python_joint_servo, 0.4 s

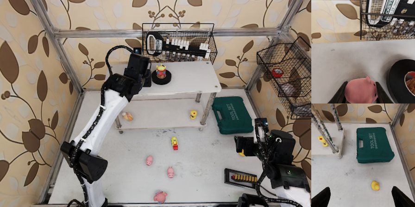R joints -10 37 43 -41 -7 -7, 241 -323 221, 82 -1 -57, -1 -100 0, 93. L joints -30 107 124 -54 -22 -16, 468 120 375, 85 -3 -53, -4 -100 0, 39. Camera -117 51 882, 64 1 -77, -1 -100 -2
right.servo_j([-0.171, 0.654, 0.743, -0.710, -0.117, -0.117])
right.gripper.move(0.093)
left.servo_j([-0.518, 1.867, 2.172, -0.938, -0.380, -0.271])
left.gripper.move(0.039)

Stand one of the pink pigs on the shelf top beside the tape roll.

left.servo_j([-0.515, 1.856, 2.155, -0.916, -0.387, -0.273])
left.gripper.move(0.036)
